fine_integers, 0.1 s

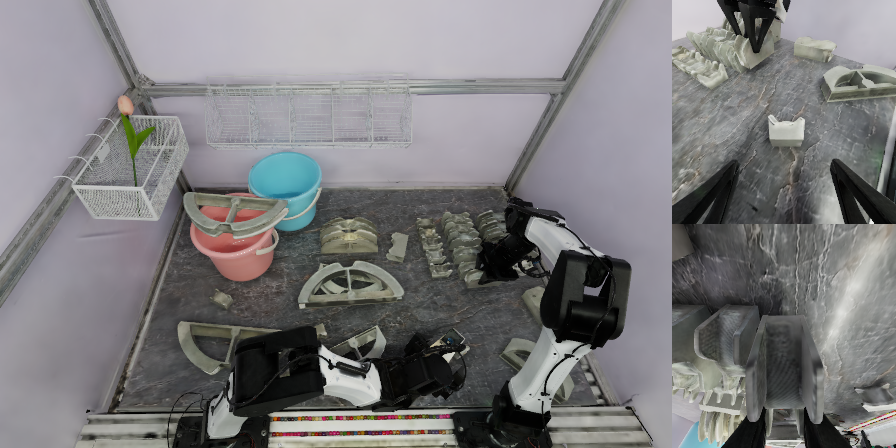R 349 -338 67, 4 25 -97, -100 -6 -5, 30. L 144 -194 64, 54 -68 -49, -79 -62 0, 87. Camera -122 62 864, 64 -1 -77, -1 -100 0
34893,-33780,6702,-21401,19966,2121,2973,14410,-19357,6387,21468,-10443,12589,8704

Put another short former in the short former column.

33891,-33680,5760,-21306,20370,2816,0,14632,-19923,4508,21760,-10653,12312,8793
